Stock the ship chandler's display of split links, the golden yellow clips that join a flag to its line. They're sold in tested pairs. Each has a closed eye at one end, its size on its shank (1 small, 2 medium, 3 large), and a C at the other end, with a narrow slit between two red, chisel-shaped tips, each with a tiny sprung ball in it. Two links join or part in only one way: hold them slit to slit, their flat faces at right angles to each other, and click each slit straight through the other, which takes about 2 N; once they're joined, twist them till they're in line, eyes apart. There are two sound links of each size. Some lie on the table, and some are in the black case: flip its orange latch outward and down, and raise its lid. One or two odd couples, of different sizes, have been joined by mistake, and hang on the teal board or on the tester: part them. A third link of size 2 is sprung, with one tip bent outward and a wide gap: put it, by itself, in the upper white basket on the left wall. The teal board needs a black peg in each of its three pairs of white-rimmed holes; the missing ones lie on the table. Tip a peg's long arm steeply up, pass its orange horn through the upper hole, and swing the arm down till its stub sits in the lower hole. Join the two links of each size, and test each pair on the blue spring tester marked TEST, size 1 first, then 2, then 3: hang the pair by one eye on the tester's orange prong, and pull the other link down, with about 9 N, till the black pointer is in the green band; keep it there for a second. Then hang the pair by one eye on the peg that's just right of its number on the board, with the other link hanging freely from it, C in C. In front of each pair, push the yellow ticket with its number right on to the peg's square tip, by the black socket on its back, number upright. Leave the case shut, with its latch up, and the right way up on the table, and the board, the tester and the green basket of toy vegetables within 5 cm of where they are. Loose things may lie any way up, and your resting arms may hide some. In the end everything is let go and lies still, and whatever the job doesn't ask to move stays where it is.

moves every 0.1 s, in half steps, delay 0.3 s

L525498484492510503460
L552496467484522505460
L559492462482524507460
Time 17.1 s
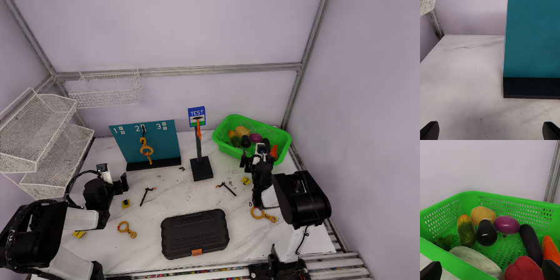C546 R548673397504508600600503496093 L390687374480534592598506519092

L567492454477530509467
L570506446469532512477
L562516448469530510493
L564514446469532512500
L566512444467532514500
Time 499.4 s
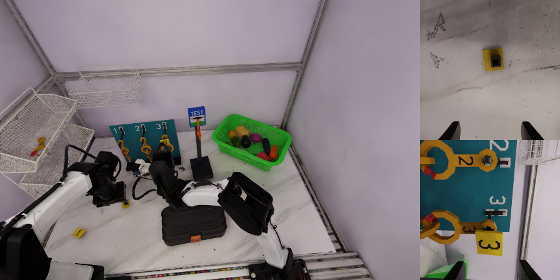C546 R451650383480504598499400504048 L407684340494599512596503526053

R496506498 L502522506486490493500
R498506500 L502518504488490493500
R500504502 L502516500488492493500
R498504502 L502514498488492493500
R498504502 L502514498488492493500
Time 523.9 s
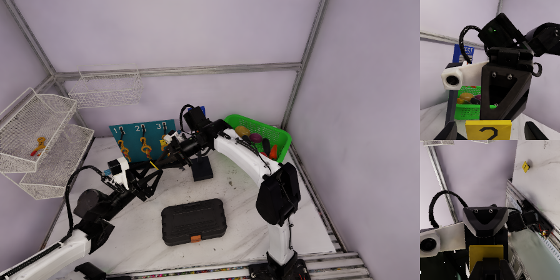C546 R455631346413531462533594501014 L456631346570476567565482426059

L502502498500502500466
L502502498500502500466
L502502498500502500466
hold
hold
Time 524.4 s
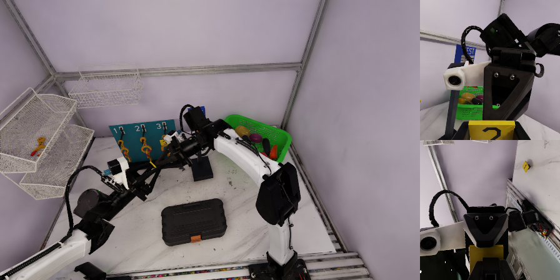C546 R455631346413531462533594501014 L455631346569476568565481427035

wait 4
R500500500500500500520
R500500500500500500520
R500500500500500500517
hold
hold
hold
R525490510
R553480521
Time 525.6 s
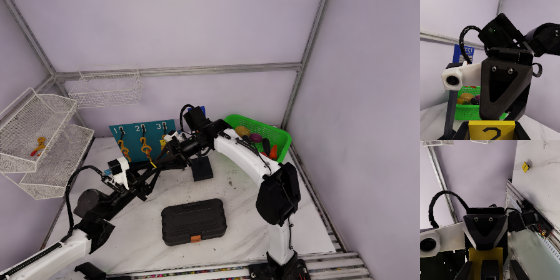C546 R455631346413532462533594502033 L456631346570476567565482426035

R574474529
R557486516494496500500 L485506519488486503490
R531504492490492497500 L470510536480474507490
R511512479486492497500 L461512550469464508490
R502510476488492499500 L454510555467458510490
R499504480490494501500 L456518557463458514490
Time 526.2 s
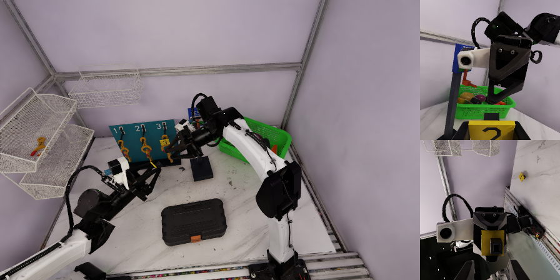C546 R464626354411533468533594506033 L455632346569478569566480427035

R497502482492494503500 L454528557461458517490
R497502486492494503500 L454532555461456519490
R499504488492496501500 L452536555461456521490
R500506494494498500500 L450540555460456525490
R500508498 L448540553460456525490
